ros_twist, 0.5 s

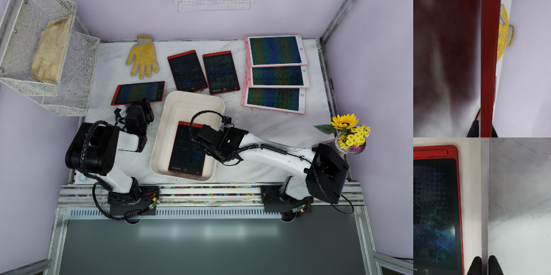R 169 -32 82, 22 11 -97, -17 -97 -15, 5. L 398 277 56, 92 4 -39, 38 6 92, 5. Camera -45 4 911, 30 1 -95, -1 -100 -1

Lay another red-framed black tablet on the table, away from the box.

right_twist: {linear: {x: 0.000, y: 0.000, z: 0.000}, angular: {x: 0.01, y: 0.00, z: 0.00}}
right_gripper: {position: 0.001}
left_twist: {linear: {x: -0.001, y: 0.000, z: 0.000}, angular: {x: 0.01, y: -0.01, z: 0.00}}
left_gripper: {position: 0.000}
